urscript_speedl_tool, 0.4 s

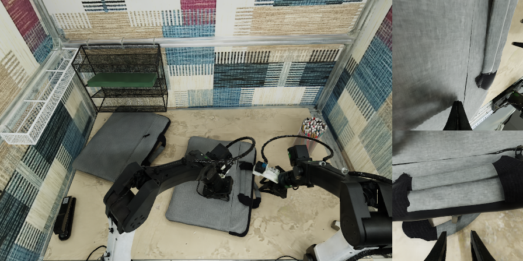R 233 835 416, -59 78 19, 33 2 94, 29. L 92 819 363, 46 87 -14, 86 -48 -16, 0. Camera 876, -2 77 64, 100 3 0

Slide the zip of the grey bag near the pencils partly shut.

speedl(in_tool([0.009, 0.001, 0.018, 0.00, 0.00, 0.00]), a=5) # right
rq_move(178) # right
speedl(in_tool([0.001, -0.012, 0.020, 0.00, 0.00, 0.00]), a=5) # left
rq_move(255) # left
